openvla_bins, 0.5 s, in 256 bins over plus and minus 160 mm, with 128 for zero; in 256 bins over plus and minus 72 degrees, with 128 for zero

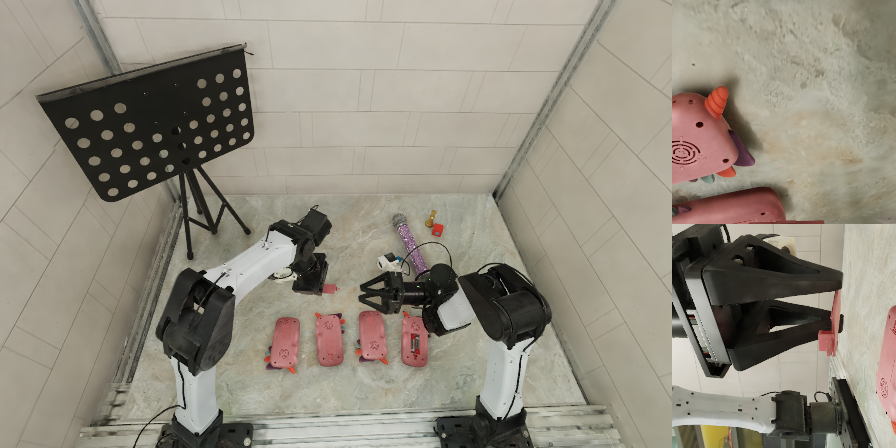R 72 172 847, -100 0 -2, -1 65 76, 51. L -44 162 883, 24 57 79, 17 -82 54, 24. Camera 902, 3 -63 -78

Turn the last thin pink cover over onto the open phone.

128 128 128 128 128 128 152 136 143 125 160 177 118 48
